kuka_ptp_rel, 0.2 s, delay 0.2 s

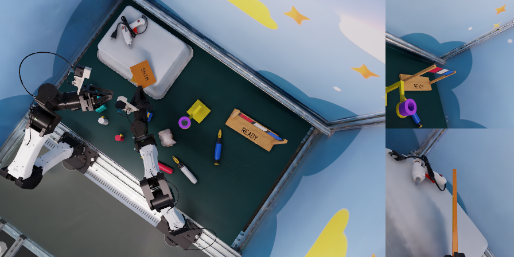R joints 57 128 82 47 17 -43, 392 190 199, 78 63 1, 45 -58 68, 4. L joints 5 60 75 -26 49 -50, 299 201 436, 71 -70 -13, -28 -45 85, 37. Camera 313 -144 1471, 6 4 -100, 58 -81 0

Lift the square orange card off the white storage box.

R: PTP_REL {A1 0.03, A2 -3.24, A3 -2.14, A4 2.14, A5 1.56, A6 17.24}
R: GRIP(0.0)
L: PTP_REL {A1 0.09, A2 0.00, A3 0.08, A4 -0.13, A5 -0.14, A6 -0.03}
L: GRIP(35.8)
